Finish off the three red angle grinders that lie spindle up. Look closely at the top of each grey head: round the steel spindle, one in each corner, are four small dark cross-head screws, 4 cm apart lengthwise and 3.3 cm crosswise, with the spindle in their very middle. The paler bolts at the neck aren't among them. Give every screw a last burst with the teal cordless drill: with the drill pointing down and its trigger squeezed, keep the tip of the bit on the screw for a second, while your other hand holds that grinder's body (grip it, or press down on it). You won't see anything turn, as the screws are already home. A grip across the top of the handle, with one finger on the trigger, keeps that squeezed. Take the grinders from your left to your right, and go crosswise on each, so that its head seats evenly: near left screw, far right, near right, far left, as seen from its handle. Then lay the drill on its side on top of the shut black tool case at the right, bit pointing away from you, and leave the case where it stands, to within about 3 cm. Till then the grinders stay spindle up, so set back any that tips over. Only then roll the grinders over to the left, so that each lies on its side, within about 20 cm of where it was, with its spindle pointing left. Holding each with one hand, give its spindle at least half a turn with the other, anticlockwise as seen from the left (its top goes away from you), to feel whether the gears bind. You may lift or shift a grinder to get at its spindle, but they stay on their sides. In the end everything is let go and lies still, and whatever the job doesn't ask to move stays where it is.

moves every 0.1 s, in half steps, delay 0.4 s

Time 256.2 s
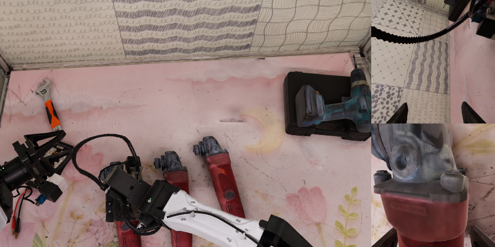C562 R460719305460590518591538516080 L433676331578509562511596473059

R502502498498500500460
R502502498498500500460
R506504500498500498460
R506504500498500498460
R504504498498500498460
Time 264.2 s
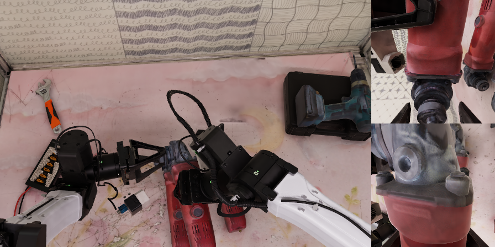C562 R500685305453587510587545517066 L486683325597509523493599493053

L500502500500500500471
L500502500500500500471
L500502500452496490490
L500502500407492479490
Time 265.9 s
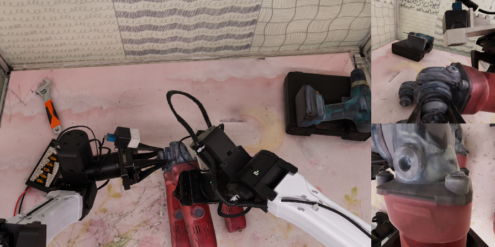C562 R500685304453588510588545517066 L486683325597508522524471407029

L500500500334486461490
L500500500334486461490
L500500500334486461490
L500500500381490472490
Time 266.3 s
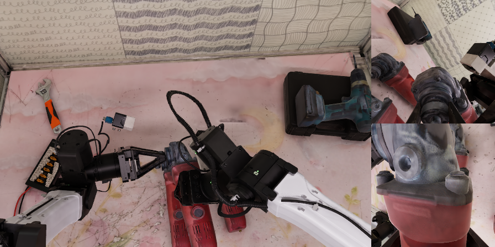C562 R500685304453588510588545518066 L486683325597508523517410460029

L500500500427494482490
L502500500464496492490
L502500500484498497490
L500500500494498498514
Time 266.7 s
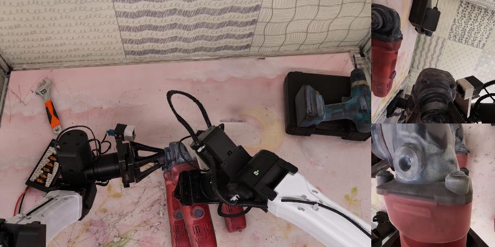C562 R500685304453588509587545517066 L485683325597508523499407537029

L500500500498500500513
L500500500502500500512
hold
R506504496
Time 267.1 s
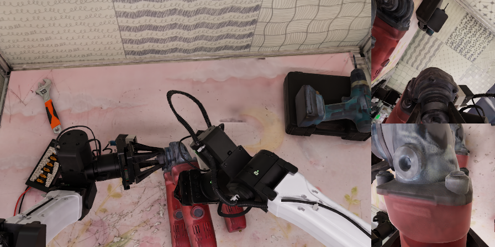C562 R500685304453588509587545517066 L485683325597508523494418557029

R506504496
R506504494 L492498496504500500512
R504504494 L484498495504500500512
R504504494 L464496490502500500513
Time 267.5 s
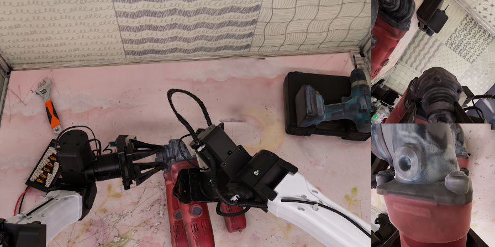C562 R499684305452587511587546516066 L485683325597509523493419559041

R504504496 L449492485502502500507
R506504496 L441488481
R504504496 L445480475504506498500
R504504494 L467476476506508498500
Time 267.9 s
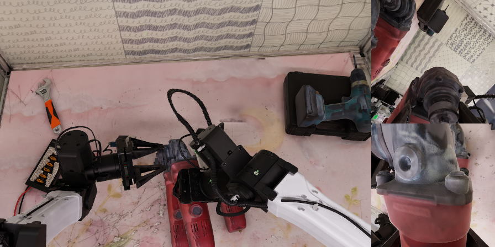C562 R499684305452587511587546516066 L485683325597509523493419558054

R502502496 L485474483506508498500
L497472490506506496500
L498470494508506496500
L498468496510504497500
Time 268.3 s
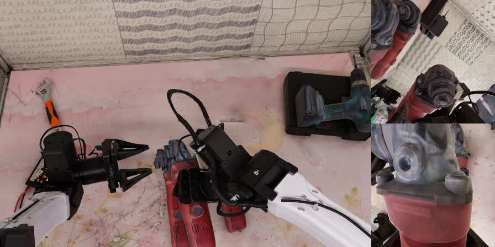C562 R499685305452587511587546517066 L476685324596510525493420560059

L496470496508504496500
L498472498508504498500
L496480500506502498500
L496490502
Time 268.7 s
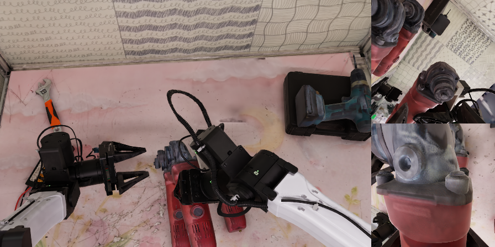C562 R500685305453587510588545517066 L475686323597510524493421561059

hold
hold
hold
hold
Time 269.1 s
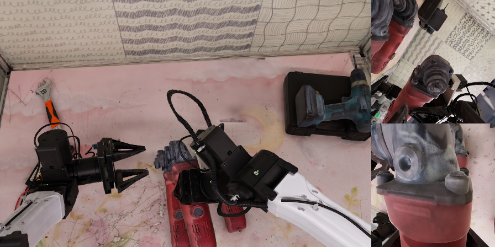C562 R500685305453588510588545517066 L475682322597508522494418557059

L475502511502492502500
L451502521506484502500
R470498502500502498490 L422502530516476505500
R440498505 L410500533524472509500
R413500512502508496490 L406500531537474516500
R395508511502508498490 L406498529547474520500
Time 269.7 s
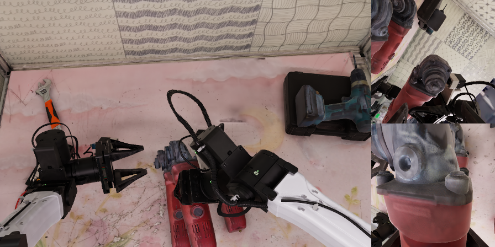C562 R500685305453588510588545517066 L473682323597508524492418557059

R400522505498512494490 L403498525557476529500
R410532505497518490490 L401498523566476537500
R423544510497522486490 L407498519572480546500
R429552514499526484490 L415500518576484550500
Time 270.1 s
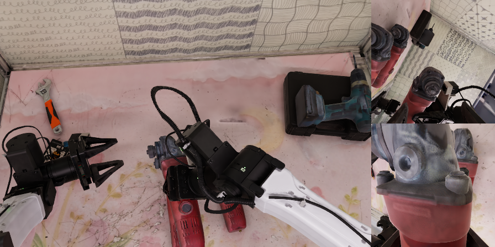C562 R492682307453587513588545518066 L458682328591508540487412546059

R443568517501526484490 L441500515575492554500
R451578515503528484490 L463504512575498556500
R467592510503522486490 L485508511573504556500
R477598513505520488490 L491510512573506556500
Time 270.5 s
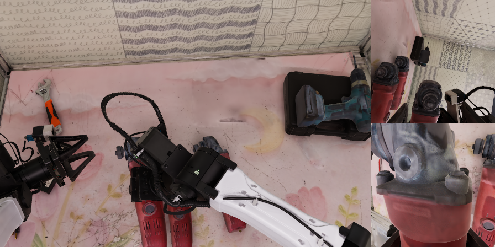C562 R474685306454588513589544515066 L441680331583508556499401516059

R485600515507514490490 L495510514573508558500
R487604519508512494490 L493508516575508560500
R491604520510510495490 L493508516575508560500
R497606518508510494490 L495512512573508558500
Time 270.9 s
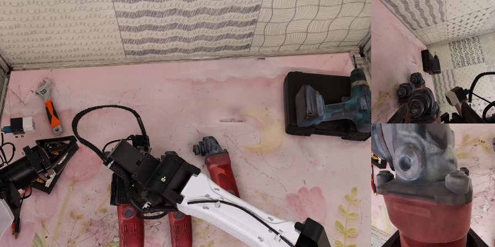C562 R465696306459590514591540507066 L435679332579508560525405480059

R501600514508510494490 L495516512571506556500
R503590510506508494490 L495516512571506556500
R514588505505508488490 L495514514573508558500
R522590499503508484490 L495512514575508558500
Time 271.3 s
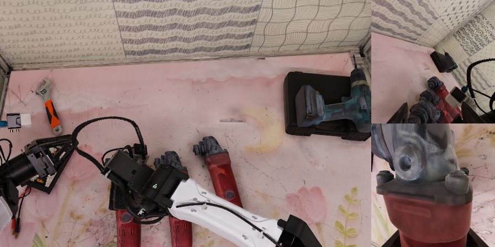C562 R463707307460591515592539505066 L435678333579508560547430447059

R534590494499506480490 L493512516575508558500
R547598486495506474490 L495514514573508558500
R555604481494506470490 L495512514573508558500
R563612477490506465490 L495510514573508558500
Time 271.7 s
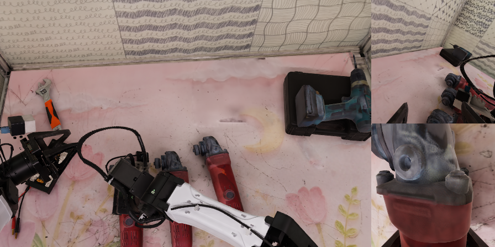C562 R463718307462591514592538505066 L434678334579508560559467426059

R563610477490506465516 L497514512571508556500
R561608477490506467516 L497518512569508556500
R561606477490506467515 L519518511569514554500
R574612472486506461500 L539516514571518554500
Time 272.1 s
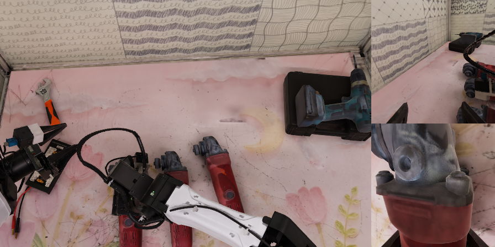C562 R462719307462591516592538505066 L433677336579508560559514421059

R586568464488506463500 L567516511570526550500
R596524459488506465500 L590516511570532548500
R620488466490504469500 L596516507564534541500
R637470475491502472500 L596516503558534535500
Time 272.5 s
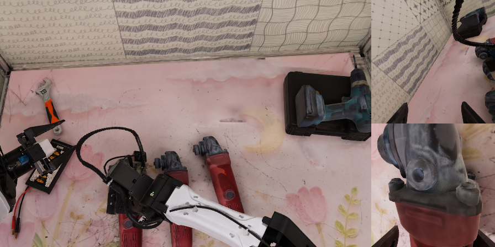C562 R461718308459590517591540506082 L434676337580508560546557432059

R665506483490498467500 L594520495547532526500
R691568492486498457500 L597524491537530520500
R703626492481498449500 L577526490523524513500
R699650486477496449500 L556524493514518509500
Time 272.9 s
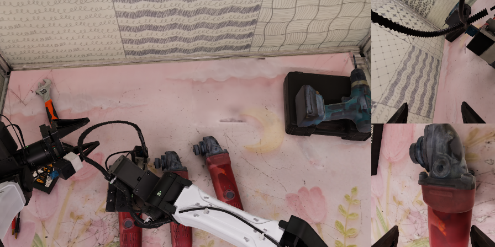C562 R462703307452585521588547508082 L447675337587507548519586453059

R672654473475494451500 L528524499506508504500
R648650462474494455500 L514524503
R611648454472496455500 L508524504494502500500
R589656445468498452500 L508526504492502500500
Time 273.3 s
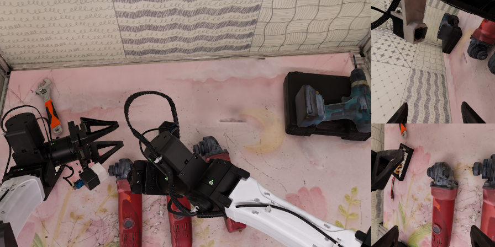C562 R479684314444578529583554514082 L462675335593508535503596472059

R575662444464500452500 L508526502490502499500
R577666442463502450500 L508524502490502499500
R579668442461504448500 L508520502490502499500
R579668440461504448500 L504510502494500500500
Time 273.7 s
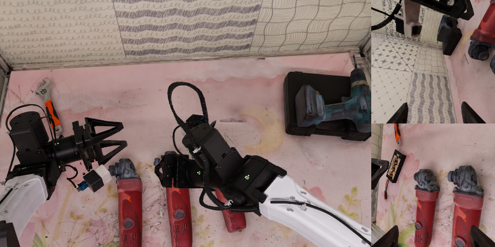C562 R490682317443575533582554519082 L463675335594508534501597477059

R577660442461504450500 L502504502
R571642448464504454500
R560612455470502462500
R546570462477502473500
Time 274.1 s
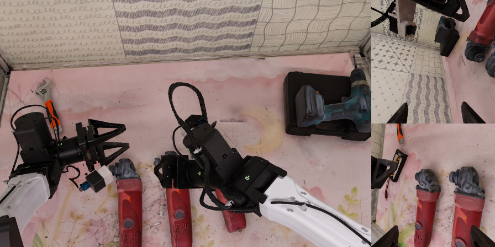C562 R491684317443576532582554520082 L464678335594508532501596473059

R531532474487502483500
R519512483492500492500
R513506489494500496500
R506502492
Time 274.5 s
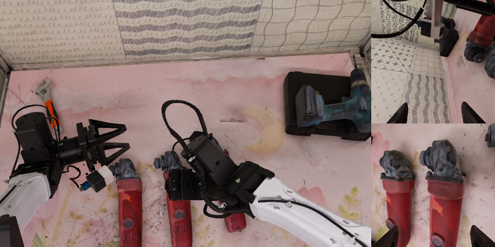C562 R497700312455587523590542514082 L464678335594508532501596473059

R502498496
R500496498
R498496500
R498494502
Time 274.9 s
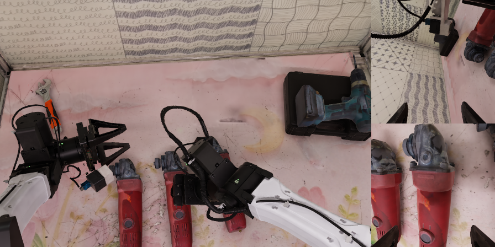C562 R500703310460590520592538512082 L464678335594509533501596472059

R496494502
R496494502
R498494502
R498494502
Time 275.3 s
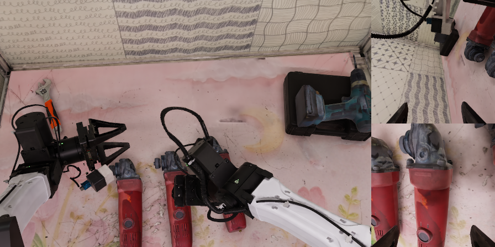C562 R500703310461590519592537511082 L464678335594509533501596473059

R498494504
R498494504
R490518503502506500500
R480540505502512500500
R472562507502512500500
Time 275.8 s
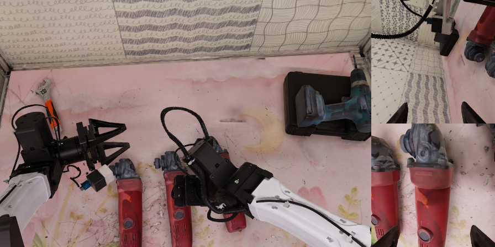C562 R500703309461590518592538511082 L464678335594509533501596473059

R468584508500510498500
R468586506500506496500
R470578506
R476556507
R478544507
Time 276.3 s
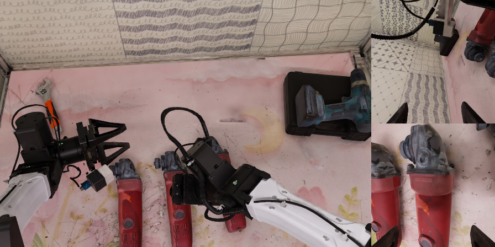C562 R498706311460589521592539508082 L464678335594509533501596473059

R486534503
R490528499
R492524498
R494522496
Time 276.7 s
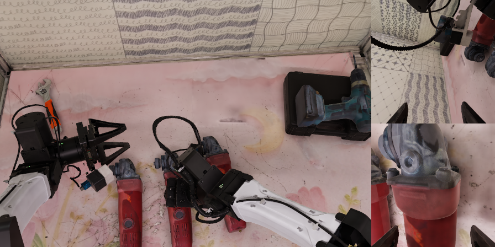C562 R495715312461590521592539507082 L464678335594509533501596473059

R494524494
R496520494
R498514498
R500504500
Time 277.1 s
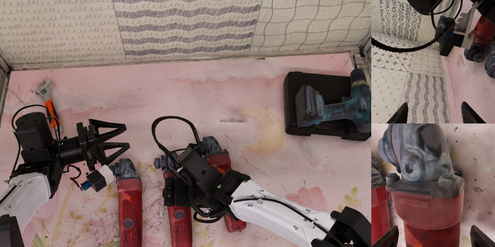C562 R494717313460589522592540507082 L464678335594509533501596473059

hold
hold
R500498500500500500495
R500498500500500500495
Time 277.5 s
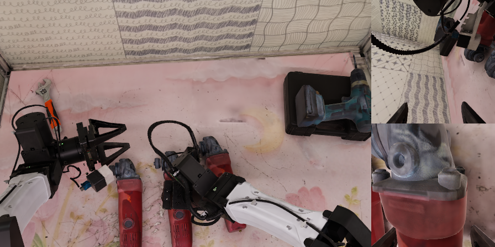C562 R493719312462590521592538507082 L464678335594509533501596472059

hold
hold
hold
hold
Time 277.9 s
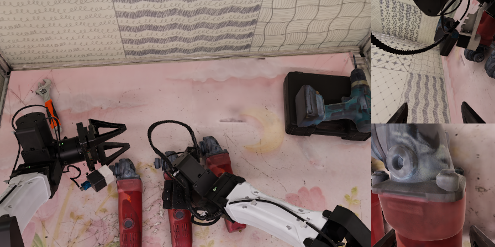C562 R493720312462590522592538506079 L464678335594509533501596472059

R500500500498498500460
R500498500500498500460
R506502500498500498460
R506502500498500498460
R506502500498500498460
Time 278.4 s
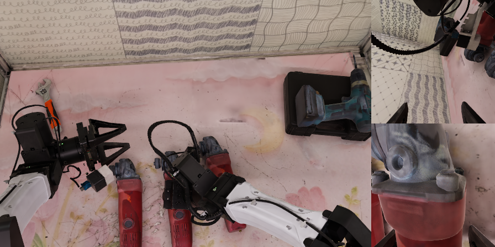C562 R493719312461590522592538507072 L464678335594509533501596472059

R498472504502500502490
R492442508504500506490
R485414513507500510490
R483410515507500510490
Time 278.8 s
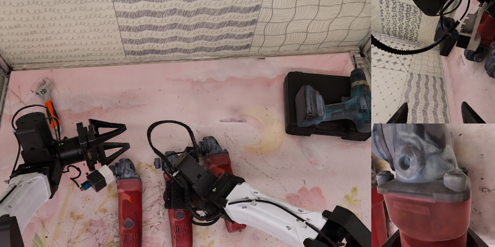C562 R492719312461589522592538507067 L464678335594509533501596472059

R475384521513500519490
R464356528519500525490
R460358534521500529490
R454360536522500531490
R448362541526500535490
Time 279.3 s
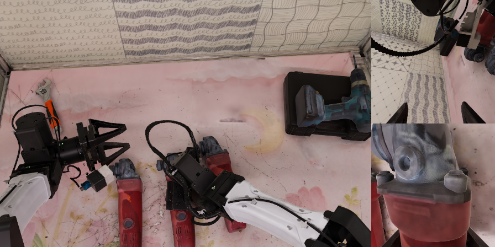C562 R494719311465592519594534506067 L464678335594509533501596472059

R446364545528500538490
R443364547530500538490
R443364547530500538490
R443366547530500538490
